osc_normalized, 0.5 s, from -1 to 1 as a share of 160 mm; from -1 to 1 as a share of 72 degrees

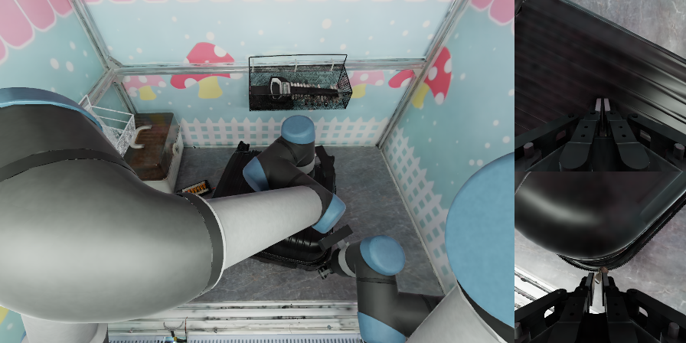R 313 -169 130, 22 12 -97, 48 -88 0, 10. L 508 -101 233, 4 -17 -98, -98 -18 -1, 1. Camera 82 46 880, 63 -1 -78, -2 -100 -1

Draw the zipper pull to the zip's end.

[0.129, -0.142, -0.006, 0.038, -0.047, 0.241, 0.78, 0.000, -0.001, -0.005, 0.000, 0.000, 0.000, 1.00]
